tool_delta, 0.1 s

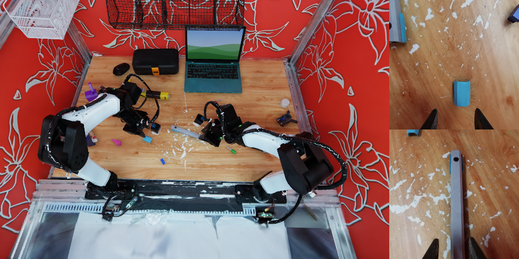R 41 813 392, -64 73 24, 36 1 93, 31. L -210 801 401, 28 96 -6, -39 5 -92, 41. Camera 869, 1 89 46, 100 -1 0

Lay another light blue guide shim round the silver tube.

R506503496499502498499 L498507496495497497501
